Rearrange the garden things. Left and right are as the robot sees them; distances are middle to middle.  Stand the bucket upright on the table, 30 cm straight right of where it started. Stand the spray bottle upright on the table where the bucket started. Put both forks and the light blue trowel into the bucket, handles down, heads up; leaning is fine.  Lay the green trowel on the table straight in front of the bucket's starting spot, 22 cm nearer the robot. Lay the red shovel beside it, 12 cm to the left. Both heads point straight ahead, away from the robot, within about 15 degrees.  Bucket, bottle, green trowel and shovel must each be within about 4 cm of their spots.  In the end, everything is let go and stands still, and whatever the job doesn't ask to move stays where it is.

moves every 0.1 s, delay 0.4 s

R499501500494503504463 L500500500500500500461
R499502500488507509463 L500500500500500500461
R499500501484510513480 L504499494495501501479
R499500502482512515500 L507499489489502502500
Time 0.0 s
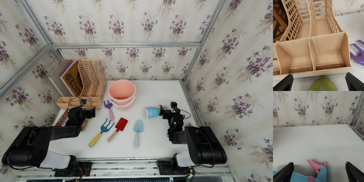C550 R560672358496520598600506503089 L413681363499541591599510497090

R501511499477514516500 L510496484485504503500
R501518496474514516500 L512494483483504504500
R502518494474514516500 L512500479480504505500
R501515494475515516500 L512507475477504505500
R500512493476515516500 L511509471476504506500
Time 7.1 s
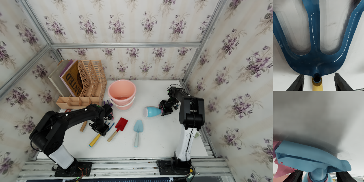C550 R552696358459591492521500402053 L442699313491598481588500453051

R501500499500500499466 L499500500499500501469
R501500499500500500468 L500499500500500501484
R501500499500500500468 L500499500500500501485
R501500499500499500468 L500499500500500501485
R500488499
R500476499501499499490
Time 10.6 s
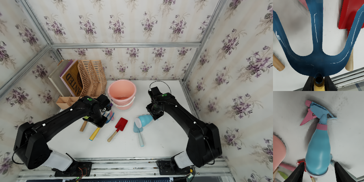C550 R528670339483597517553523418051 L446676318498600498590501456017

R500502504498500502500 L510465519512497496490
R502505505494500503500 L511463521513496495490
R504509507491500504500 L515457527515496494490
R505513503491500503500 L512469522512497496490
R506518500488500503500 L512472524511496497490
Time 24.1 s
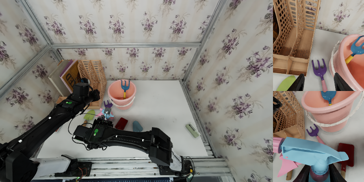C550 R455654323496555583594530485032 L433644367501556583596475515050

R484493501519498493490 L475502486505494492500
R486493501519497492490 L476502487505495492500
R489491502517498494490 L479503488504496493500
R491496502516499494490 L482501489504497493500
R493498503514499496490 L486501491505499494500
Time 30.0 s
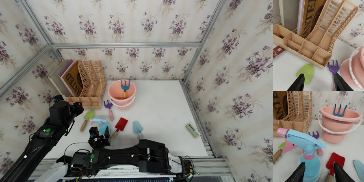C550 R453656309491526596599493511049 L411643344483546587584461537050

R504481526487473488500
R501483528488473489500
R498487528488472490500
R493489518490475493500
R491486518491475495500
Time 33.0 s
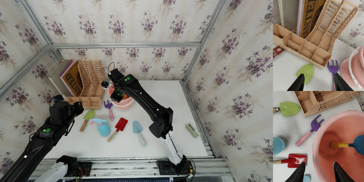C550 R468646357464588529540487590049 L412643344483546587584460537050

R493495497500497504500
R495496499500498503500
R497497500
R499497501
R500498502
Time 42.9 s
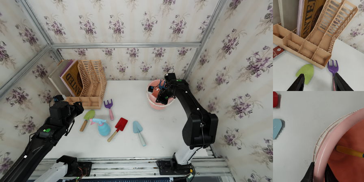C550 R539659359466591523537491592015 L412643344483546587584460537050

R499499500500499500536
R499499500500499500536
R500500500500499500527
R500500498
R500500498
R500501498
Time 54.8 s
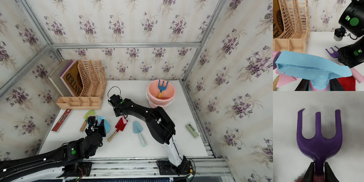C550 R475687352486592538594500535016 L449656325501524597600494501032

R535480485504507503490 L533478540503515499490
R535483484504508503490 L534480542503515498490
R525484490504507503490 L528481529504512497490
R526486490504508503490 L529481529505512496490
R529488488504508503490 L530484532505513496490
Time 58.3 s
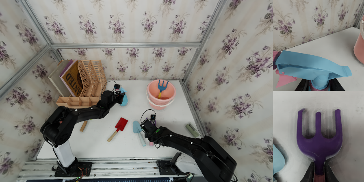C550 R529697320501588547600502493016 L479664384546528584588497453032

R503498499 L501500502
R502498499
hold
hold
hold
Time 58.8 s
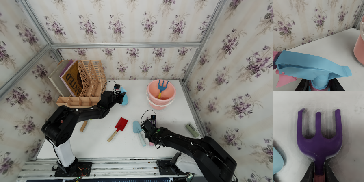C550 R529697320502588547600502492016 L480664385547526585588496453032

hold
hold
hold
R500500501500500500535 L500500500500500500519
R500500501500500500535 L500500500500500501519
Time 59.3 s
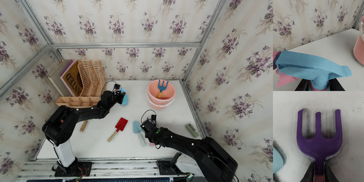C550 R530697320503588548600502491016 L480664385547526585588496452032

R499500500500500500527 L500500500500500500517
hold
hold
hold
L495497490
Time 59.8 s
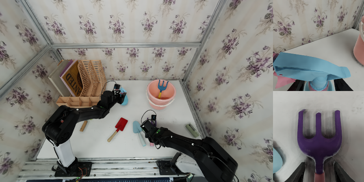C550 R530697320503588548600502491049 L480664385547525585588496452049

L489494480
R499494497 L483491468
R499487493 L479480461501500500500
R499484492 L481474465
R499479491498500500500 L483479465495500503500
R501477489495501500500 L485492463485500508500
R502477488490501499500 L487505456477500512500
R502479487486500500500 L490514449473499515500
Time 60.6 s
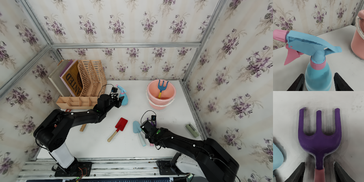C550 R530695319502588548600502492049 L475663376547527584588496452050

R502485488481500500500 L494521446472499516500
R503490488478499500500 L495525444472498516500
R503497489481498499500 L491523457478497513500
R502498489480497500500 L489521458478496513500
R502498490479497500500 L490518456479496513500
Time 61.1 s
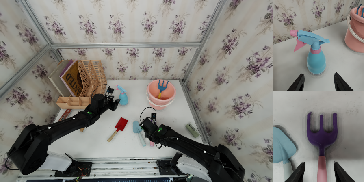C550 R528685317501590543600503491049 L471658363545542579588496452050

R500496494482497501500 L492511461483496511500
R499496495481496502500 L494511457483497511500
R500496493480496502500 L491514456481496512500
R500496494482497502500 L491511463484496511500
R499497494481497502500 L491514460482497512500
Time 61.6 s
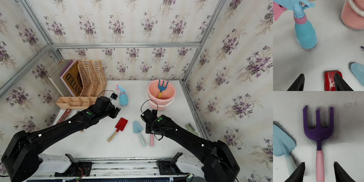C550 R529682317502597524599501488049 L472666347538568563588495452050

R499497493479497502500 L490519459481496514500
R499498493482497502500 L490518465483497513500
R499500492482497502500 L489522467483497514500
R500501490483497502500 L487521471484497513500
R500501493483498502500 L489519473484497512500
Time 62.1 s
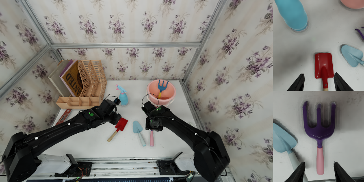C550 R529680318501600507599500489049 L474670334531582548588494453050

R500501493486498503500 L491514476487498510500
R500501492487498503500 L491512480489499509500
R499502492489498503500 L491511483490499508500
R499502493489499502500 L491511485491499507500
R499503493490499502500 L492510485491499507500
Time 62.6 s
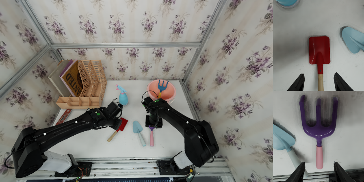C550 R530680319501600491599498490049 L473677325520592532590496456050

R499502494490499502500 L492509486492500507500
R499502494490499502500 L493508486492500506500
R499502494490499502500 L493509486492500506500
R499501493491499502500 L493506487493500506500
R500500493493500502500 L493503489495500505500
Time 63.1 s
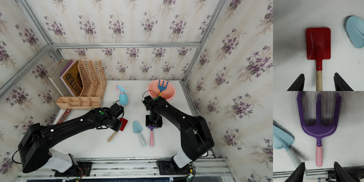C550 R530681319500598483600498491049 L472682322515596524590497457050

R500499493494500502500 L493501490496500505500
R499499494494500502500 L492500490497500504500
R499499494494500502500 L492500490497500504500
R499499494495500502500 L493500490497500504500
R500500495497500501500 L493500491497500504500
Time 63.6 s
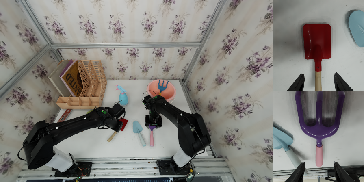C550 R530682319500598478600498491049 L473684321513597520590497457050

R500499497 L495499493498500503500
L497498497
L499498499
L500498501
hold
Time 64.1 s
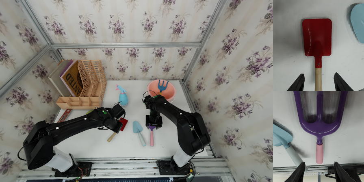C550 R529682318498597474600499491049 L471685319510598517590498457050

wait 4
R500511501 L498507496494500503500
R500522502500500501500 L496515491487499506500
R500530502 L496524491486499506500
R501532502 L495531490488500506500
R499527504 L493529491491500504500
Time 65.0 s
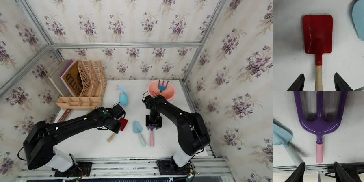C550 R529682317498596473600499491049 L471685318509598516590499457050

R498522505502500502500 L493525493493500503500
R498517503 L494523494494499502500
R499515502 L494522496495499502500
R499514501 L494521496496500502500
R499514500 L494521496496500502500
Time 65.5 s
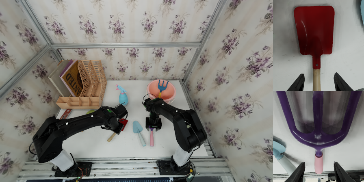C550 R530690318499596472600499491049 L471690317504600507590499457050

R500515499 L494522496496500502500
R500514499 L494522496496500502500
R500512499 L494519496496500501500
R500509499 L494516496496500501500
R500506498 L494514496497500501500
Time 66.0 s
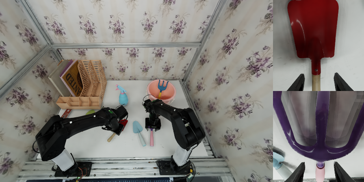C550 R529695319498596474600500491049 L471694316504600505590499457050

R501505497 L494513496497500502500
R501505497 L493513495496500502500
R501504497 L493512495496500502500
R500503499 L493511495497500502500
L496506497
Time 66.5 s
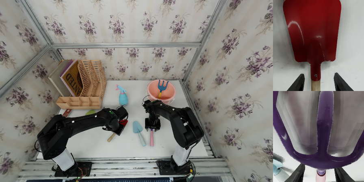C550 R529697320498597474600500491049 L471696317504600505590498457050

L499502499
hold
hold
hold
hold
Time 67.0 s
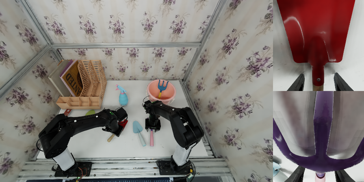C550 R530698319498596473600500491049 L470699315502600502591499457050

R500502499500500500460 L500500500500500500460
R500502499500500500460 L500500500500500500460
R498502500501500501469 L500500500500500500469
R499502501501499500484 L500500500500500500483
R499502501501499500484 L500500500500500500483
R500502501501499500484 L500500500500500500483
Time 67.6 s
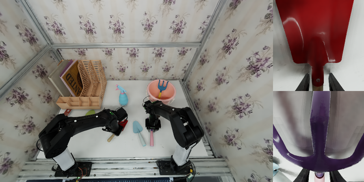C550 R530698319498596473600500491024 L470699315503600502590499457025

R500490500
R499479499
R500465498505496501490
R500451497510492502490
R500449498512491503490
R501448498513489502490
R503450498512489501490
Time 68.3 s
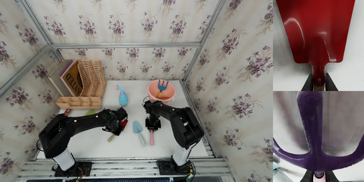C550 R530697318497596472600500491017 L470699315503600502590499457018

R505448499512488501490
R505445502513488501490 L500495500
R506444505514487501490 L500490500
R506446506514487501490 L500485500
R506460503510491500490 L500485500
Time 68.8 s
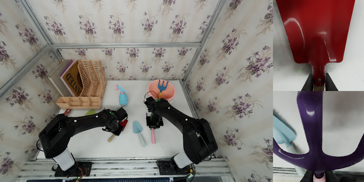C550 R529680318494599485600507501017 L470699315503600502590499457018

R507460506511491500490 L500480501500498500490
R508458510512491500490 L500477502501496499490
R508450516515490501490 L499473503501495498490
R507459513513492501490 L499476503502495498490
R507460514512492501490 L497475503502493498490
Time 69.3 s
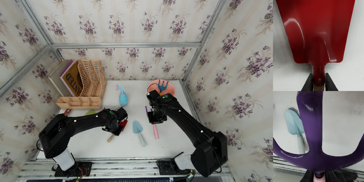C550 R530664320491600499598509516017 L469698315501600501590499457018

R508460516512491501490 L495475504502491498490
R508454523514491502490 L492474505502490498490
R506466519512492501490 L495477505502492498490
R505470521511492501490 L492479505502491498490
R505470523511491501490 L489481505502490498490
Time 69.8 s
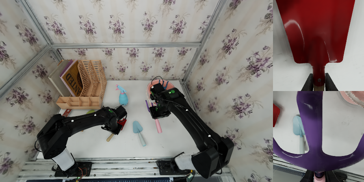C550 R531651325488599509596509527017 L468695315500600500592500461018

R506462532514491503490 L485481506502487498490
R503469524512492503490 L488482504503490498490
R502471524511491503490 L486487502502490499490
R501472528512490504490 L482491501501489499490
R501467537514490505490 L476494503501487500490
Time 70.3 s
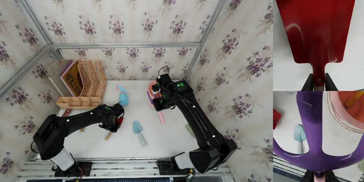C550 R534641333486597519594507535017 L465692317500600499595500469018

R501473528512492504490 L482493502501490499490
R499473530513491504490 L486494502502491499490
R499473533514490505490 L488497502502490499490
R501470542516490506490 L485499503502488499490
R501475532513492505490 L489498504503491499490
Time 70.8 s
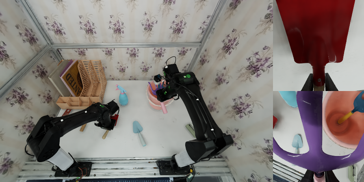C550 R537631345480593530590505544017 L457690320501600500599499483018

R499477534514491506490 L493499505504492498490
R498477537515490507490 L496500505504492498490
R500475546518489508490 L495503505504491498490
R499478537515492507490 L497500505504492498490
R498481537516491507490 L498502505503493498490
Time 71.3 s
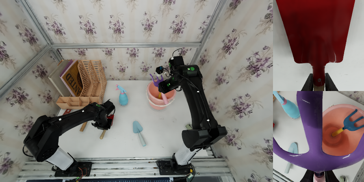C550 R539626357473589537585504552017 L452692320500600498600500493018

R497482535516490508490 L500503505503494498490
R498482538517489508490 L500505504503495498490
R499483536516491508490 L500506502502495499490
R498484531515491507490 L500505502502496499490
R496483525514492507490 L501504503502497500490
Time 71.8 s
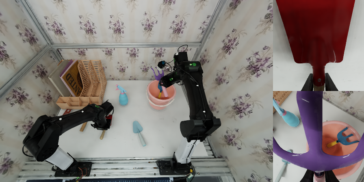C550 R542624370464583543581505559017 L450695321500600499600500501018

R495481521513493506490 L501504502501497500490
R496482518512494505490 L500504502
R496482517512495505490 L500503501
R497484515511495505490 L500503500
R497485515511496505490 L500502500
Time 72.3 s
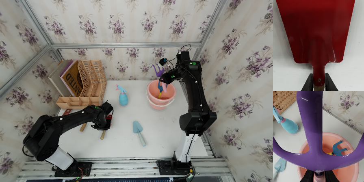C550 R543626380455577546575505565017 L449697321501600501600499503018

R497487515510496504490 L500503500
R496488513508496504490
R496489510507497503490
R497487508507498502490
R497484505507498502490
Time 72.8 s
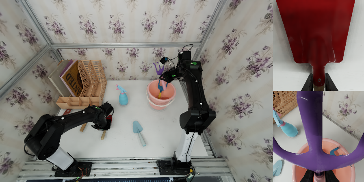C550 R544625385450572549572504569017 L450699322501600501600499504018

R497483505507498502490
R497483505507498502490 L499501498
R497485504506499502490 L499501498
R498491503504499501490 L499501498
R499495502 L499501498
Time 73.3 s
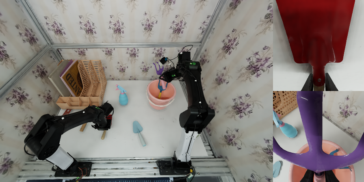C550 R544626386448571548571504570017 L450699322502600501600498505018

R500497500 L499501498
L499501498
L499501498
L499501498
L499501498
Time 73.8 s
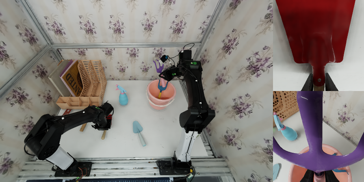C550 R543623387446567551570501572017 L450699322502600502600498506018

L499500498
L499500498
L499500498
L499500498
L499500498
L499500498
L499500498
L499500498
L499500498
L499500498
L499500498
L499500498
L499500498500500500533
L499500498500500500533
L499500499500500500526
L503496506
L504495507503500498500
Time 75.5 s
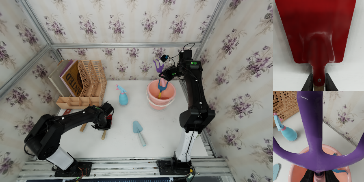C550 R543623388446567551570501572017 L450699322502600502600498506021

L504495507503501498500
L504495507503501498500
R501508500501501501490 L504485506503501498500
R501516500502501502490 L504475506503500498500
R501523500504501503490 L504461507503501498500
R501514504510501504490 L503450508504502498500
R499510508514500505490 L494451508503504498500
R497510511515500505490 L483457506501505500500
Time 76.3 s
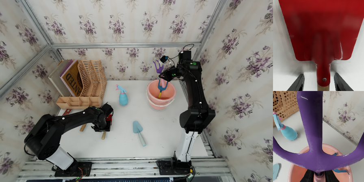C550 R543627387446568549570504571017 L448700320500600499600500506050

R496500512514500504490 L482472503500504500500
R494500514513500504490 L475478504500506500500
R492500514513500504490 L469480507501507500500
R491504512511499504490 L466479511502507499500
R490507512509499504490 L464479514504508499500
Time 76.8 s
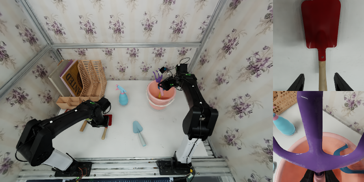C550 R544645385445568548571507570017 L447685323501600501600498505050

R489506514509499503490 L464481515504510499500
R488510514508499503490 L462484516504510499500
R486515514506499502490 L460487517504510499500
R486519514505499502490 L460489517505511500500
R488520514504499502490 L463491516505511500500
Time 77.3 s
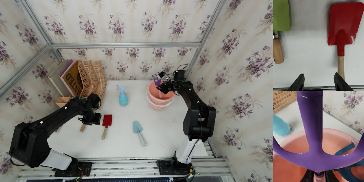C550 R544654388444564553572505570017 L433681324501600498600499502050

R490520512503500502490 L468496516504511500500
R491516512503500502490 L474499515504510501500
R491512511503500501490 L479503515504509501500
R492509511503500501490 L484503515504508501500
R493508509 L487505515505507501500
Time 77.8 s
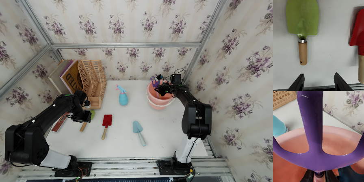C550 R541663390443562555571503570017 L417679327502600498600498496050

R494507508 L491507514504505501500
R495507507 L493509513504504501500
R495507506 L494511510503504501500
R495508506 L493511509503503501500
R495508505 L493511509503503501500
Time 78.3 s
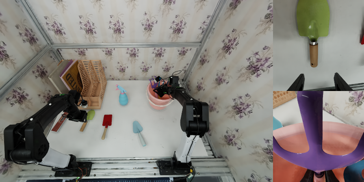C550 R539667392442560555571503571017 L410680329502600498599498489050

R494507505 L494509510504502501500
R495506505 L495507509504502501500
R495504505 L496504509503502501500
R495503504 L496502509503501501500
R495502504 L496502508503501501500
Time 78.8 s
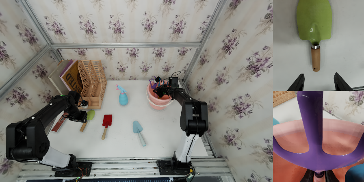C550 R539669393442560556571502571017 L409683329502600499599498486050

R496502504 L496501508503501501500
R496502503 L496501507503501501500
R498502502 L498501505
L499501503
hold
